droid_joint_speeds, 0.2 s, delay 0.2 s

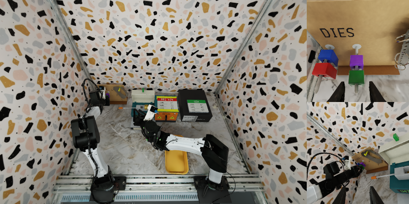R joints 63 108 72 37 36 45, 333 139 286, 89 46 2, 34 -61 -72, 36. L joints 14 116 80 2 12 9, 558 414 136, 84 0 -54, -1 -100 -1, 36. Camera -100 59 905, 63 -2 -78, -1 -100 2

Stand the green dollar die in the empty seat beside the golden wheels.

[0.00, 0.00, 0.00, 0.00, 0.00, 0.00, 0.62, 0.00, 0.00, -0.01, 0.00, 0.00, 0.00, 0.60]
